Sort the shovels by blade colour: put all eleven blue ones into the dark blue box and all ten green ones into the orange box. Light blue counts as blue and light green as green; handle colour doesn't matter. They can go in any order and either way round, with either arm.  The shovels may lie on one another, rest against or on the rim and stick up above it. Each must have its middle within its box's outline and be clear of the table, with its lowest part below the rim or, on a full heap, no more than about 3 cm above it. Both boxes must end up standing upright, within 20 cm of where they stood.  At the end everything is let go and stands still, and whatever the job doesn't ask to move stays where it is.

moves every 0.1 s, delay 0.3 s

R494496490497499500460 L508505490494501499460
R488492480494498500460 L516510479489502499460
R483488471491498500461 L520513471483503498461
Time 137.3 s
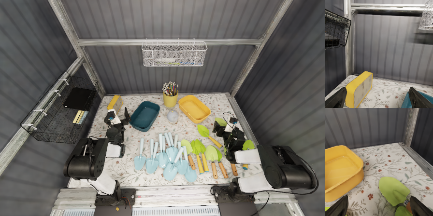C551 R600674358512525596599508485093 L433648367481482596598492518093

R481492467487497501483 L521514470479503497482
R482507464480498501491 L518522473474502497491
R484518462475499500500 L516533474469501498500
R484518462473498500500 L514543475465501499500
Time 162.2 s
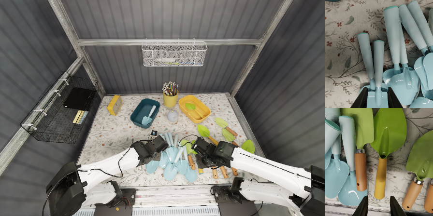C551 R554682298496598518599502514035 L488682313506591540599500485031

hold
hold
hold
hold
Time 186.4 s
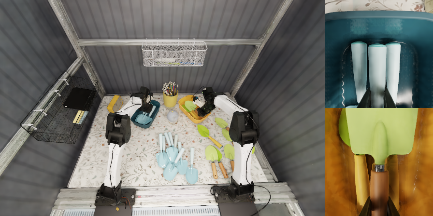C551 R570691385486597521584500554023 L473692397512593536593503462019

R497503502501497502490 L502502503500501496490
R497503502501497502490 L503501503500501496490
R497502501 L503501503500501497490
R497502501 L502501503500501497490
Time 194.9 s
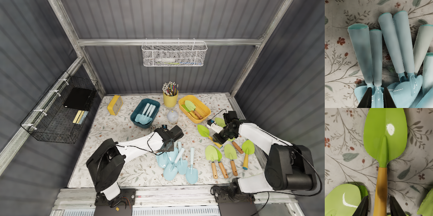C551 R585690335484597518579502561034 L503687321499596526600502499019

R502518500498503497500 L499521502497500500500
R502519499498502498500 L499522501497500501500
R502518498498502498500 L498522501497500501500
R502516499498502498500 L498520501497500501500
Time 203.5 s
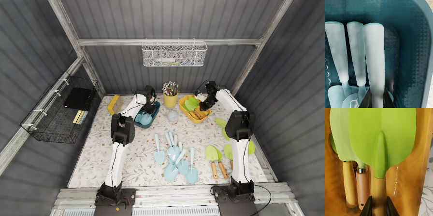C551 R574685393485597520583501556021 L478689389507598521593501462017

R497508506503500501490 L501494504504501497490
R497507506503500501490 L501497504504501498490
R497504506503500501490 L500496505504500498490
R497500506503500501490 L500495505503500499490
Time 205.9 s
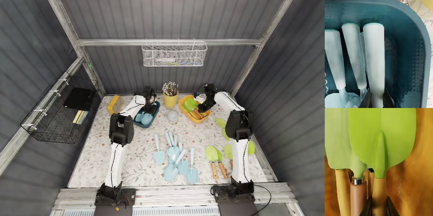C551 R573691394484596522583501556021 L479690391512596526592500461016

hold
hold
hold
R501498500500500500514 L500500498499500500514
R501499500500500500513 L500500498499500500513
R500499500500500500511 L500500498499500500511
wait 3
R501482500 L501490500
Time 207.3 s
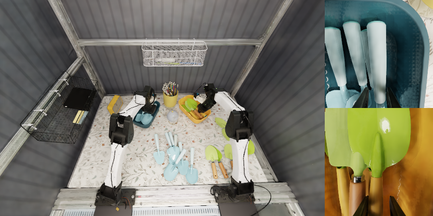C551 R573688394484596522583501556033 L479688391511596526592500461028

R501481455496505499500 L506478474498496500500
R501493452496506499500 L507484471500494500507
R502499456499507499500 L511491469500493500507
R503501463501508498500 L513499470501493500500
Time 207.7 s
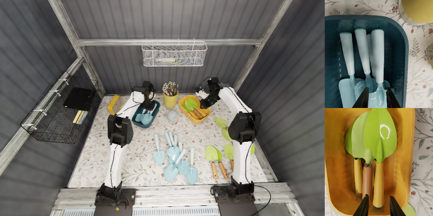C551 R573674389484596525584501554033 L478677389511596527593500463028

R504502465503509498500 L513502475502492499500
R503501467504510498500 L512503477503490499500
R503501466503510498500 L511502478504489499500
R504500467503510498500 L511501478505489499500
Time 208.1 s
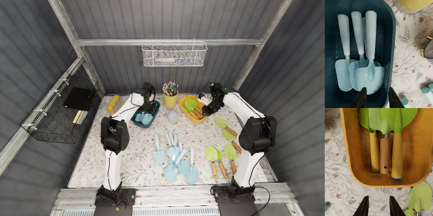C551 R573672372484597521587504549033 L480673377509596526595500467034

R504501466503511498500 L512501478505489499500
R504503464502511498500 L511501478505488499500
R504503463502512498500 L511502478505488499500
R504503463502512498500 L510503477505487499500
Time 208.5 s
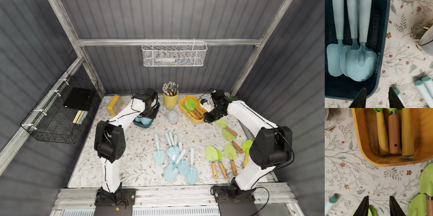C551 R572671358486596523591503542033 L482673367507596528597500475034

R505504462501512498500 L510503477504487499500
R506505462501512498500 L509503476504487499500
R506505462500512497500 L509504476504487500500
R506506461500512497500 L508505475504487500500
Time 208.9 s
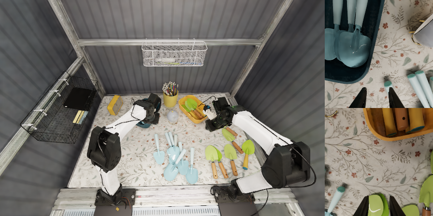C551 R572671344488596525594503534033 L485672358505595531599500484034

R506507460499512497500 L508505475504487500500
R507508457498512497500 L507505475504486500500
R508509456498513496500 L506505474504486501500
R509509456498512496500 L506505474503487501500
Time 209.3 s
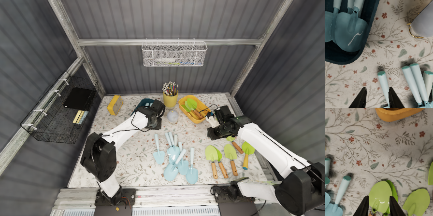C551 R572670331489595528597503526033 L488672348502594534600500493034

R510510456497512496500 L505506473503487501500
R511510456497512496500 L504507473502488502500
R510511455497512495500 L503508471502488502500
R511511455497512495500 L502509470502489503500
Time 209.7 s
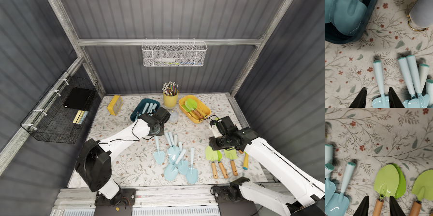C551 R571670318491595530598504518033 L491672339499593537600500503034

R512510456497512495500 L501510470501489503500
R514509470497512494500 L498509479501491503500
R514511474497511493500 L497512484501492503500
R514513477498510493500 L496514486501494503500
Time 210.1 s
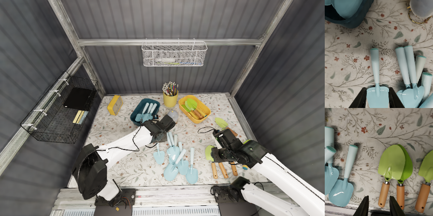C551 R570671303491595530599505513033 L494672330497592539599499511034

R512515476498508493500 L498515485501495503500
R513512483499508494500 L500513489501496503500
R513513493500508494500 L500512496502497502500
R512515499501507494500 L498513501502497502500
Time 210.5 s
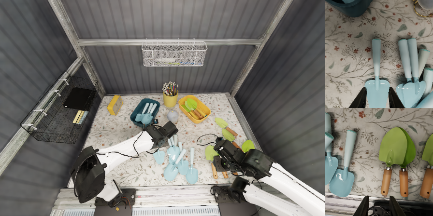C551 R570672294493596528600505508033 L494674324494592538599499516034

R510518501501505493500 L497515501501498503500
R507515503502503494500 L498514502501499503500
R505513505503503496500 L498514502501499503500
R505512505503502496500 L498516502501499503500
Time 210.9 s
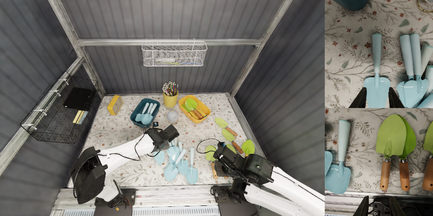C551 R572675289494596527600505503033 L494676322494592539598499518034

R505513505503502496500 L498517501500499504500
R505511505503501496500 L498515501500499504500
R505508505503501496500 L498514501500499504500
R505505506503501496500 L497514500500499504500
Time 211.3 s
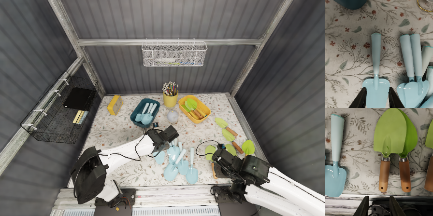C551 R572679289496596527600504502033 L495678322495592539598498518034

R505504506503501496500 L497514500499499505500
R505504505502501496500 L496513500499499505500
R506504505502501495500 L497512500499499505500
R505503504502501496500 L497510500500500504500
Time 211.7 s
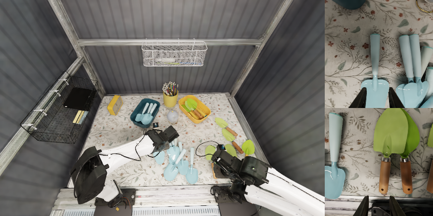C551 R572680289495596527600505501033 L495678323495592540598497518034

R504503503501501497500 L498506499
R502502502 L498503500
hold
hold
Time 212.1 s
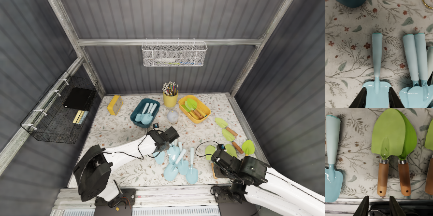C551 R573680290498596529600502501033 L494681323492592539598501519034

hold
hold
hold
R502509502499501500500 L499509507
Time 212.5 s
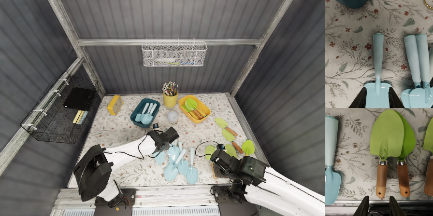C551 R573681290499596529600501501033 L494681323491591540598501519034

R504519506498502500500 L497517515
R504527507497502500500 L498524520499502500500
R500526507497501501500 L497524522
R495518506498498503500 L501516517500503498500
R492514506500498504500 L505514512501504497500
R492512505500497504500 L506513508500504497500
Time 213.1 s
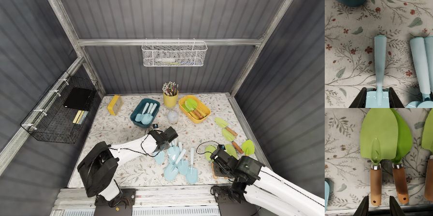C551 R577687291503596527600498495033 L492687326489591539598504520034

R493512504500497503500 L505514506500503497500
R494510503500498503500 L503513506499502497500
R494506502500498503500 L504508504499501497500
R494506502500498503500 L504507504499501497500
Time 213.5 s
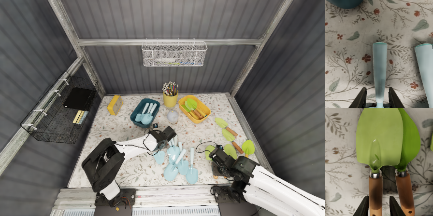C551 R576692293503596526600498495033 L492692330489591540598503518034

R495506501499498502500 L504507503499502497500
R496508500 L503509503499502497500
R496508500 L502510502498501498500
R496506500499499503500 L503508502498501498500
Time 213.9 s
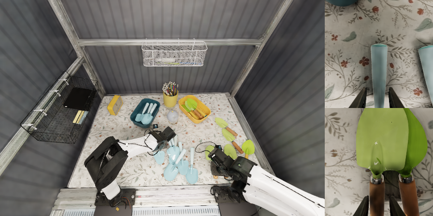C551 R576695294502596527600499496033 L492695331490591541598503518034

R496503500499499503500 L504504502498501498500
R496501500499499503500 L503502501499501497500
R496500499499498502500 L503500501499501497500
R496500499 L503500501499501497500
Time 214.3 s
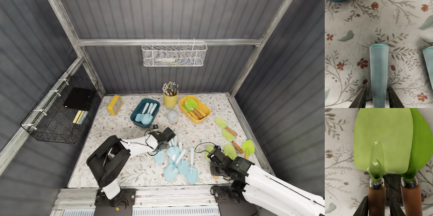C551 R576697294503596527600499495033 L491698331490591541598503518035

R496500498 L503499501498501498500
R497500498 L503499500
R498500499 L502499500
L502499501
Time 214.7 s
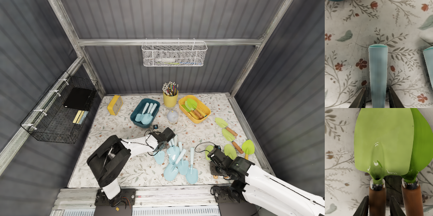C551 R576697294502596527600499496033 L492698332490591540598503517035

L501498501
L501498501
L501498501
L502498502
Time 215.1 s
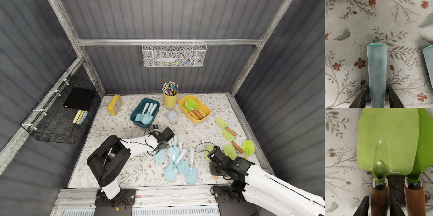C551 R575697294500597526600500497033 L492699331492592539599502517035

L501498502
hold
hold
hold
R500500500501500500467 L499500500500500500465
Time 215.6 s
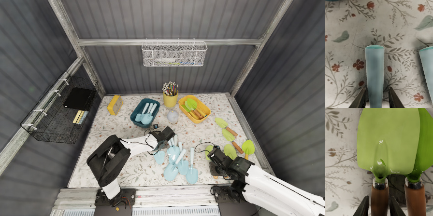C551 R575697294500597526600500497033 L493698332492591540599501517035

R500500500500500500467 L500500500500500500465
R500500500500500500479 L500500500500500500481
R500500500500501500479 L500500500500500500481
R500500500500500500479 L500500499500500500481
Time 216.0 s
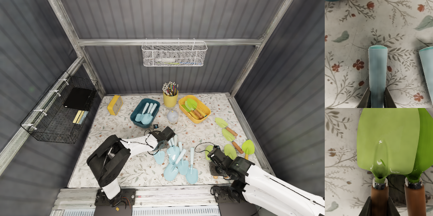C551 R575697294500597526600500497023 L493698332492591540599501517020

R500486500 L500489499
R500472500 L500478500
R499453503 L500461501
R499442505500498500490 L501448502502501499490
R500447511499496499490 L498443507502503498490
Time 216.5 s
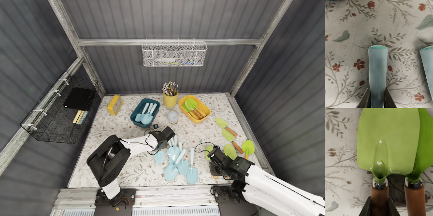C551 R575696294501597525600500497023 L492698332492592539599502517020

R502457515497494498490 L493446510501505499490
R502473522496492497490 L488459516499507501490
R498483529495490497490 L486470520498508502490
R494490535497488498490 L486481524498509501490
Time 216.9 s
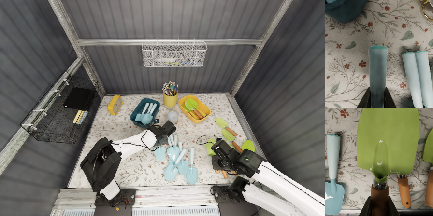C551 R573679299498596529600503497023 L494684334494591541599500516020

R490491541499486500490 L488487527499510501490
R487493546501486502490 L490495530499512501490
R486492549503486503490 L492500532499513501490
R486493551503486503490 L494501534499513500490
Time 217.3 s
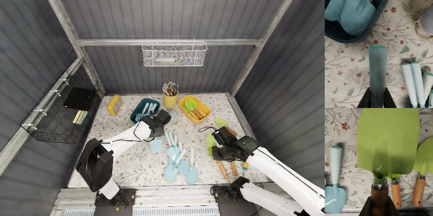C551 R574675307501598522600498502022 L488674342495591541599500511020

R486493550503485503490 L495499537500513499490
R487493550503485503490 L497496539502514498490
R487493550503485503490 L497496539502514497490
R487494550502486502490 L497497539502514497490
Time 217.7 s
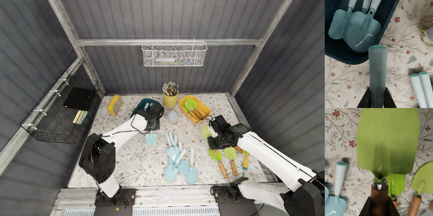C551 R572675321499598520599498513022 L483674352496592538600503503020

R487494549502486502490 L497497540502514498490
R487495548501486502490 L497497539502514498490
R488495547501487502490 L496497538502514498490
R489496546501487502490 L495498537502513498490
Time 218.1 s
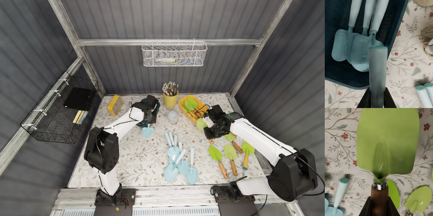C551 R570674336497598520597498524022 L479674364501593538600502493020

R490497544500487502490 L494499536501513498490
R490498542499487501490 L494500535500513498490
R490498541498488501490 L495500535500513498490
R490499540497488501490 L495500534500512499490
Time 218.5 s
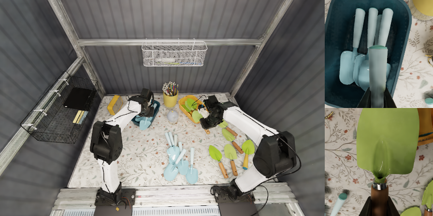C551 R567674352494598521594499534022 L475674377505592539599502483020

R491500539497489501490 L495501533500512499490
R492502537497489501490 L495505531500511499490
R492504536496490501490 L494509530499510498490
R492511533496490501490 L494518525498509498490
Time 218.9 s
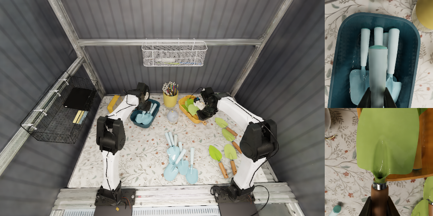C551 R564673367492598520590498544022 L471674389509592539597502474020

R492518529496491501490 L496524521498509498490
R495517515495494501490 L500521510498507498490
R496521506495495501490 L504520505499506498490
R497521501496496502490 L506516503501504498490
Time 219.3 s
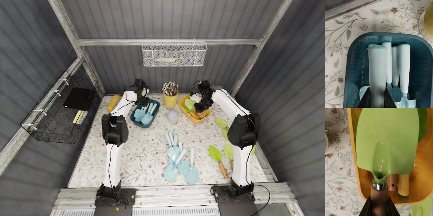C551 R562674382491597521586497551022 L467677400512592539595502467020

R497521501498497502490 L507517504502503498490
R497524502498498502490 L506518503502502498490
R497520502498498502490 L506508505503502497490
R496517503 L506504507504502497490
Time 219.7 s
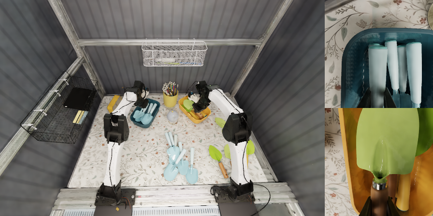C551 R562679385491598517584498555022 L466684401513593535593501464020

R496516502 L507503506504502497490
R497518500 L506506504503502497490
R497518499 L506506503502501497490
R497517500 L506503504503501497490
